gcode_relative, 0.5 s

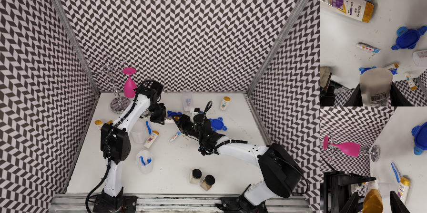R 367 11 188, 69 65 -31, -7 -37 -93, 44. L 377 76 168, 4 -38 -92, 99 -13 10, 40. Camera -112 75 887, 63 2 -78, 1 -100 -2

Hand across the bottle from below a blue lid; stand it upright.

T1 G91 G1 X0.2 Y-0.3 Z-0.3
T2 G91 G1 X0.1 Y0.3 Z-0.1 A0.1 B0.0 C0.0 S37.7
